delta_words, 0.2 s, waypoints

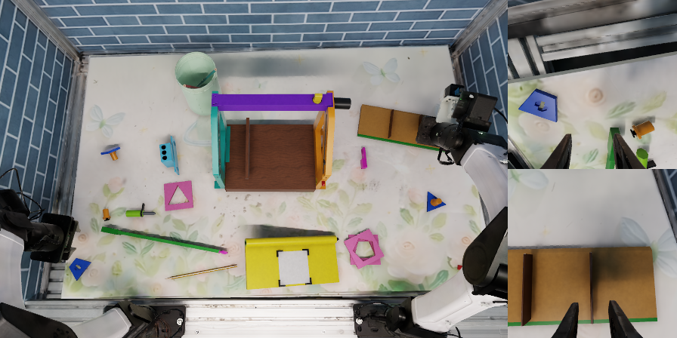R 447 807 324, 11 86 50, 98 0 -21, 28. L -464 802 37, -1 100 1, 14 0 99, 40. Camera 868, -2 97 26, 100 2 0

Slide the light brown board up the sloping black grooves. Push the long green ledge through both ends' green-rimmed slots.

R down 1 tipaway 0 close 1 L right 45 up 5 away 15 tipnear 1 cw 2 tipright 11 open 1
